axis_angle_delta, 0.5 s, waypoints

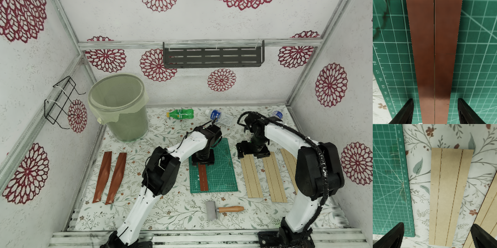R 337 -243 83, 4 5 -100, -1 -100 -5, 88. L 347 -26 19, 1 -1 -100, -3 -100 1, 56. Camera -104 68 878, 64 -3 -77, -7 -100 -2

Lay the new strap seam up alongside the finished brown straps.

right position: -0.2 -1.2 -0.5; rotation: -0.70 0.50 -0.50 3.2; gripper: 8.8
left position: 0.0 0.0 0.0; gripper: 5.6
